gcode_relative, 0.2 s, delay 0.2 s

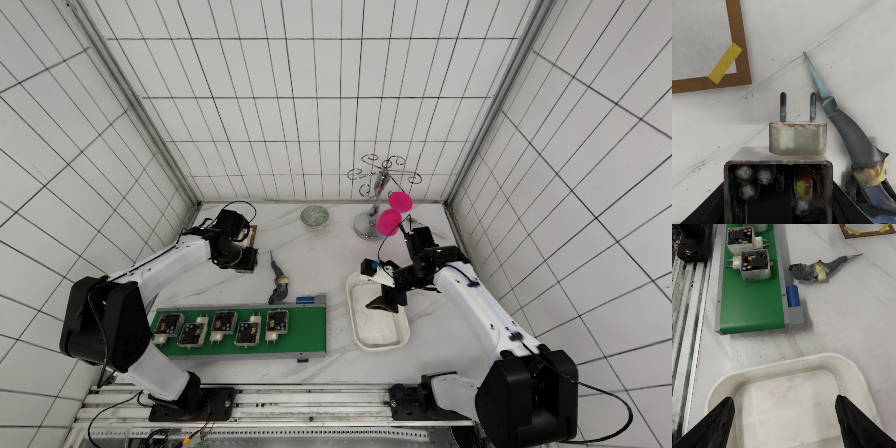R 234 -157 178, 5 71 -71, 100 -9 -2, 77. L 370 233 100, 30 -3 -95, -8 -100 1, 59. Camera -54 -65 800, 65 0 -76, 0 -100 0

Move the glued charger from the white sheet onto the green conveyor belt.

T1 G91 G1 X0.0 Y0.0 Z0.0 A0.0 B0.0 C0.0 S77.6
T2 G91 G1 X-15.5 Y-16.0 Z2.0 A0.1 B0.1 C0.1 S45.3
